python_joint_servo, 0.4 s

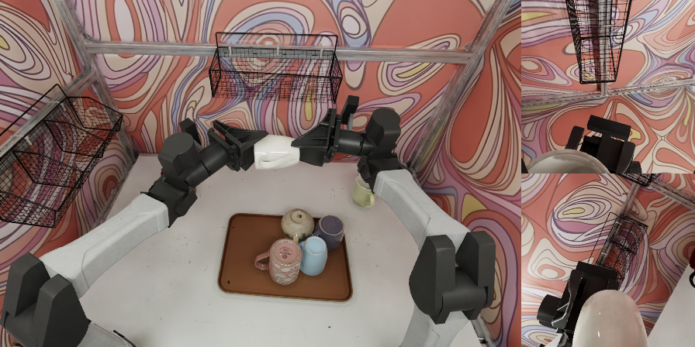R joints 10 108 94 22 -72 74, 405 -60 361, 15 99 5, 42 -2 -91, 63. L joints -25 88 74 22 18 -87, 400 15 389, 73 -68 12, -15 1 99, 41. Camera -85 -11 790, 69 5 -72, 6 -100 -1
right.servo_j([0.171, 1.877, 1.646, 0.392, -1.249, 1.290])
right.gripper.move(0.063)
left.servo_j([-0.433, 1.541, 1.283, 0.380, 0.312, -1.520])
left.gripper.move(0.041)

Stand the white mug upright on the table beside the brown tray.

right.gripper.move(0.022)
left.servo_j([-0.433, 1.541, 1.283, 0.382, 0.312, -1.520])
left.gripper.move(0.000)
